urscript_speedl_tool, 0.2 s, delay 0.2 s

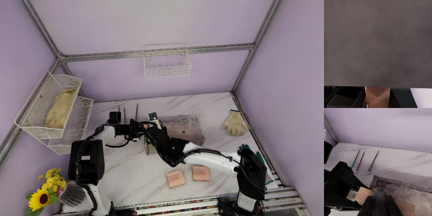R -64 653 408, -34 40 85, 93 4 36, 22. L -92 702 418, 100 4 3, -3 0 100, 21. Camera 882, -1 78 63, 100 2 0

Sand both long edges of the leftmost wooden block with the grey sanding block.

speedl(in_tool([0.001, 0.033, -0.015, 0.01, -0.01, 0.01]), a=5) # right
rq_move(255) # right
speedl(in_tool([0.000, 0.000, 0.000, 0.00, 0.00, 0.00]), a=5) # left
rq_move(255) # left
